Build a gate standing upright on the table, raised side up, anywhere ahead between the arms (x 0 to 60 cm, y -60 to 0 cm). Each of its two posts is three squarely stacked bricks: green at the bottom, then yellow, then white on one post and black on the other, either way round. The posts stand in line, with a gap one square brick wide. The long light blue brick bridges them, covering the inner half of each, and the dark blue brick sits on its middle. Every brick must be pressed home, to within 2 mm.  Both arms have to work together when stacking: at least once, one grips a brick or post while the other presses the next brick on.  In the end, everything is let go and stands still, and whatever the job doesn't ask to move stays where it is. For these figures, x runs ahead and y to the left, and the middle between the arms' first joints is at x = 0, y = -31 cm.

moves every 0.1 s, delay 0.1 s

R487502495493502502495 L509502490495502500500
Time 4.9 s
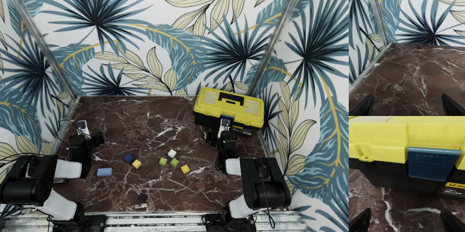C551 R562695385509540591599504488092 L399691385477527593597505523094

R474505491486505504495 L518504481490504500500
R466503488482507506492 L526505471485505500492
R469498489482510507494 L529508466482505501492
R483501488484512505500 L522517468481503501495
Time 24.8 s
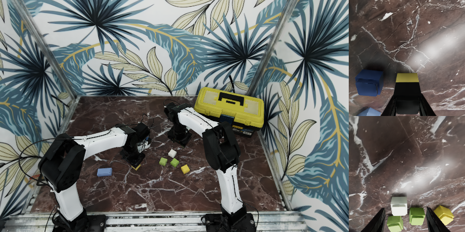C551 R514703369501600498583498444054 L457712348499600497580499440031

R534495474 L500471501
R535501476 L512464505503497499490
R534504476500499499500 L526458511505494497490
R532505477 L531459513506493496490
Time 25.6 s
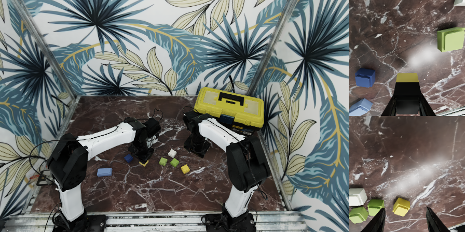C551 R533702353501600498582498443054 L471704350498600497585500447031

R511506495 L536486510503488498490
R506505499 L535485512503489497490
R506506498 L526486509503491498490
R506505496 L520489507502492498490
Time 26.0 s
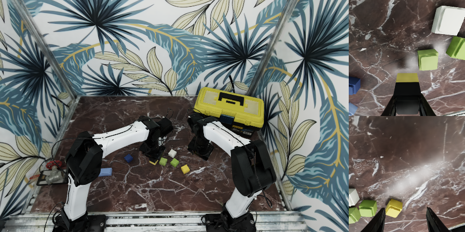C551 R534703353500600499583499444054 L482704352498600498590501456031

R506505496 L516491507502493498490
R506504497 L516492507502494498490
R504503498 L516492507503496498490
R503502499 L515491507503496497490
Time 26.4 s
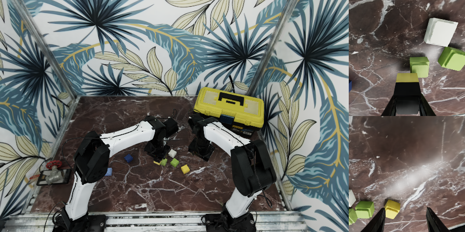C551 R535704352501600498583498444054 L486706352497600497592501460031

L513490507503497497490
L512490508503497497490
L513491508503497497490
L513491508503497497490
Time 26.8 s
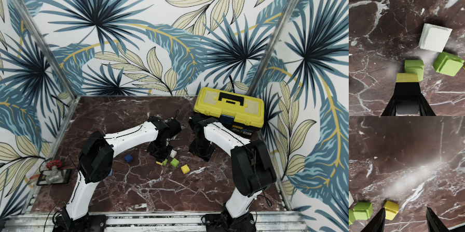C551 R536704352501600498583498444054 L488706352497600497593501462031

L510491507503498497490
L508491506503499497490
L506491506503500497490
L506491506503500497490
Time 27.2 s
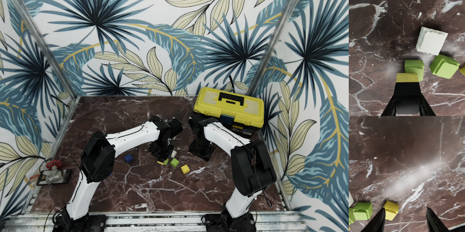C551 R536704352502600498583498444054 L489706353497600497593501464031

L506491506503500497490
L506491506503500497490
L506491506503500497490
L505492506502500498490
L504494505
L502496503
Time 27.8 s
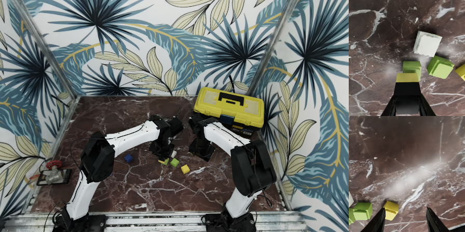C551 R536704352502600498583498444054 L491704354500600499593500464031

hold
L497502499
L497502499
L497502499
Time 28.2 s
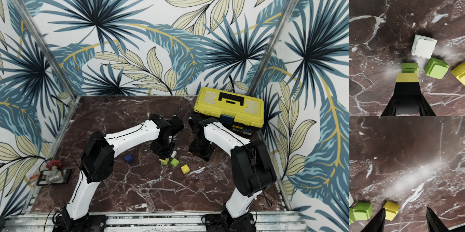C551 R536704352502600498583498444054 L491704354500600499593500464031

L498501499
hold
hold
hold
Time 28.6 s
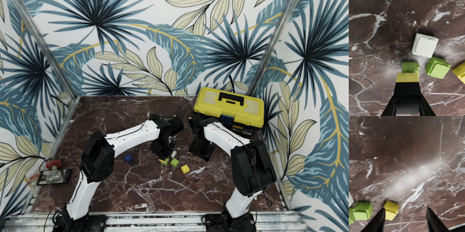C551 R536704352502600498583498444054 L491704354500600499593500464031

hold
L503503499
L507504498
L507504498
L507502499
L505500500
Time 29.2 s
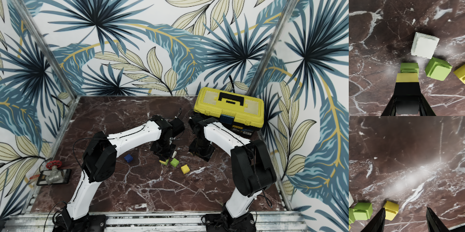C551 R536704352502600498583498444054 L492706353498600498593501463031

L504499501
L504500501
L503502501
L503503502
L503505501
L501506499500500500490
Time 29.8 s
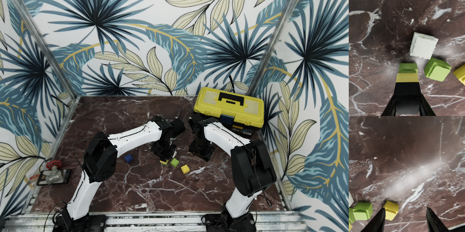C551 R536704352502600498583498444054 L492706353499600498593500464031

L500508498
L499510498499500501490
L499509498
L499509498
L499509498
L499509498
L499509498
L499509498
L499509498
L499509498
L506506507503500498490
L512503517507500494490
L513502518507500494490
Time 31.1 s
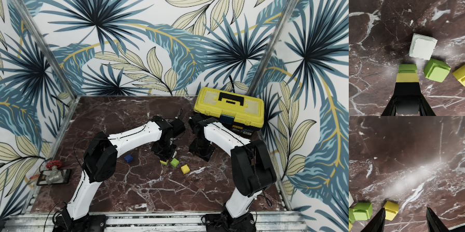C551 R536704352502600498583498444054 L492706353499600499593500464031

L513502518508500494490
L512502516507500495490
L510501514506500495490
L508501513505500496490
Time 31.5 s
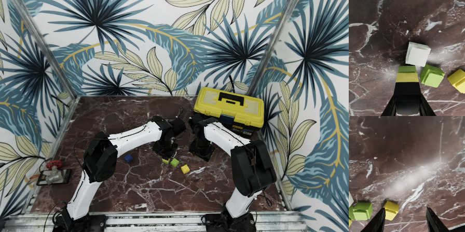C551 R536704352502600498583498444054 L495707356503600503593498464031

L506502510504500497490
L498506501500500501490
L491510494497500505490
L485514487493500508490
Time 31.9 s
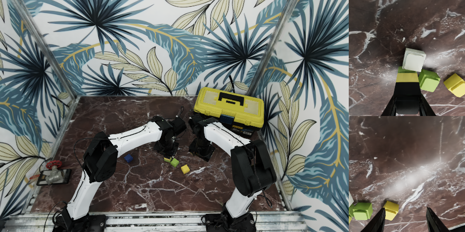C551 R536704352502600498583498444054 L496707357505600504593497464031

L479519482491500511490
L478523482490500512490
L477526481490500513490
L476530481489500514490
L474534480488500515490
L474534479488500515490
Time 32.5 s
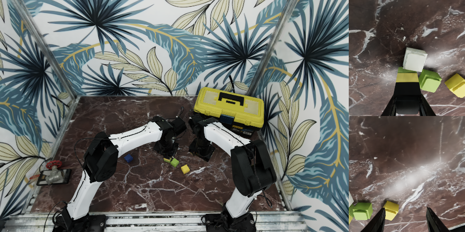C551 R536704352502600498583498444054 L496707357504600504593497464031

L474534479488500514490
L478521483491500511490
L483508486493500508490
L482508486493500508490
L482509486493500508490
L482509485493500508490
L482509486493500508490
L482509486493500508490
L482509486493500508490
L482509485493500508490
L482509486493500508490
L485518488493500508490
L487528490493500508490
L483535487491500511490
L480542484489500513490
L484531488491500511508
L489519492493500509500
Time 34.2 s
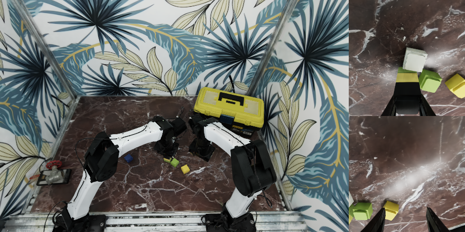C551 R536704352502600498583498444054 L496708357504600503593498464031

L494507496495500506500
L498496499496500504500
L498497499497500503527
L498497499498500502527
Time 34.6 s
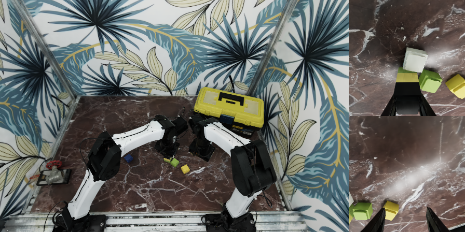C551 R536704352502600498583498444054 L496708357500600500593500464049

L497496499499500501516
L499492500
L500491501
L500492501
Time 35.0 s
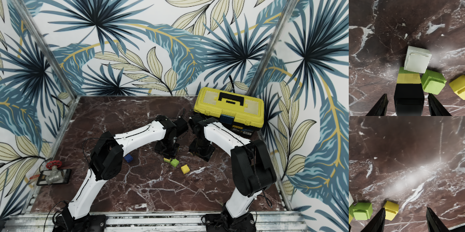C551 R536704352502600498583498444054 L496709357499600499593501464057

L501483501
L502475502
L502467502
L500466500
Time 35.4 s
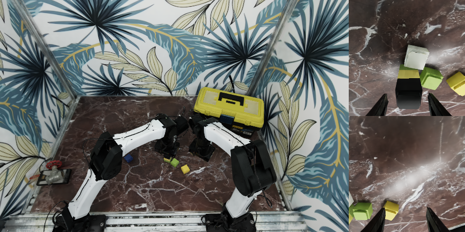C551 R536704352502600498583498444054 L497704357500600500593500464057

L486468498499503501500
L473470497499506501500
L460477497499508501500
L452478499500510499500
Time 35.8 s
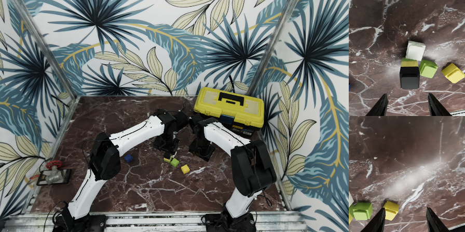C551 R536704352502600498583498444054 L490698356497600497591502459057

L451480503501510498500
R494493502 L456485506503511496500
R489485504 L460490506503512496500
R484479507 L460493505503513496500
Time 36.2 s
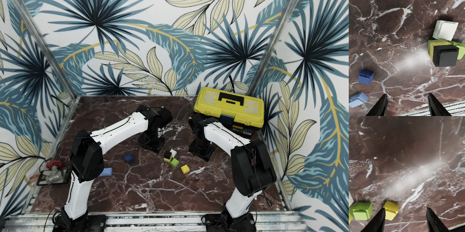C551 R535702353501600499583498444054 L473695356496600496588502452057

R473482511 L460492506504513496500
R466490510 L460492507504513495500
R462499510496500499500 L460492507504513495500
R461505510496501498500 L462500507504513496500
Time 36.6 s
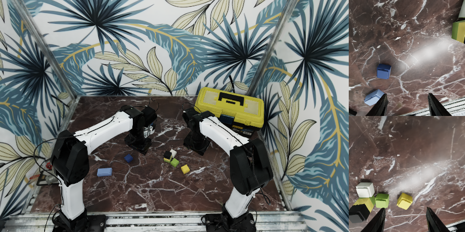C551 R524696358500600502584501445054 L459695357497600496583500444057

R459505511496501498500 L464509505504513496500
R460505511497501498500 L468515504504513497500
R460508512497502498500 L478524505504513496500
R463511511497502498500 L489529508505513496500
